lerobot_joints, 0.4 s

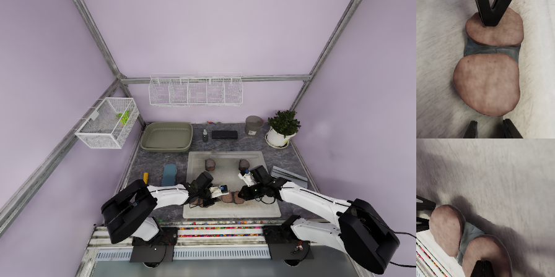R joints 31 73 29 -25 -28 22, 171 -114 40, 5 56 -83, 26 -81 -53, 0. L joints -50 90 33 2 22 29, 165 5 25, 4 -65 -76, -100 -7 1, 23. Camera -52 57 795, 63 0 -77, -1 -100 -1
{"right_j1.pos": 30.6, "right_j2.pos": 72.8, "right_j3.pos": 28.9, "right_j4.pos": -24.8, "right_j5.pos": -28.0, "right_j6.pos": 21.7, "right_grip.pos": 0, "left_j1.pos": -49.6, "left_j2.pos": 89.6, "left_j3.pos": 32.7, "left_j4.pos": 1.9, "left_j5.pos": 22.2, "left_j6.pos": 29.1, "left_grip.pos": 26}

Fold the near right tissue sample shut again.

{"right_j1.pos": 30.2, "right_j2.pos": 73.9, "right_j3.pos": 27.6, "right_j4.pos": -23.7, "right_j5.pos": -27.6, "right_j6.pos": 20.9, "right_grip.pos": 0, "left_j1.pos": -49.5, "left_j2.pos": 89.6, "left_j3.pos": 32.3, "left_j4.pos": 2.0, "left_j5.pos": 22.1, "left_j6.pos": 29.1, "left_grip.pos": 25}
